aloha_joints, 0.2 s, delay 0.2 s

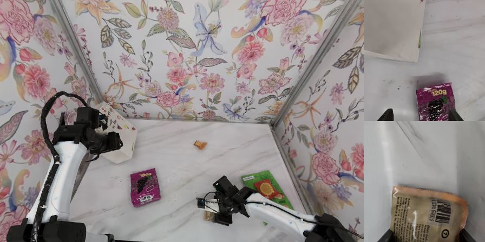R joints 39 82 38 -35 -12 -45, 170 -119 17, 1 30 -95, 100 -9 -2, 60. L joints 8 86 95 -72 9 -8, 342 327 262, 47 -9 -88, 20 -96 20, 57. Camera -44 23 834, 69 3 -72, 5 -100 0
[0.141, 1.509, 1.663, -1.253, 0.158, -0.144, 0.61, 0.673, 1.424, 0.671, -0.618, -0.215, -0.783, 0.64]

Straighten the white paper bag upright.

[0.319, 1.627, 1.896, -1.367, 0.353, 0.010, 0.60, 0.673, 1.426, 0.678, -0.621, -0.215, -0.783, 0.58]
